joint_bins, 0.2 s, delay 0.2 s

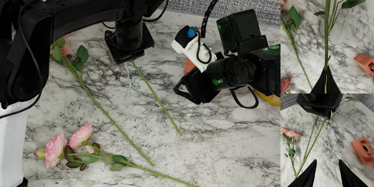R joints 33 103 76 -25 -22 -19, 346 11 144, 25 62 -74, 89 -45 -8, 53. L joints -22 117 97 -57 -10 -59, 422 164 107, 27 9 -96, 61 -79 10, 2. Camera -116 -6 711, 58 15 -80, 26 -97 0

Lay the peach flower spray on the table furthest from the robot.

142 127 125 131 151 148 105 128 128 128 128 128 128 0
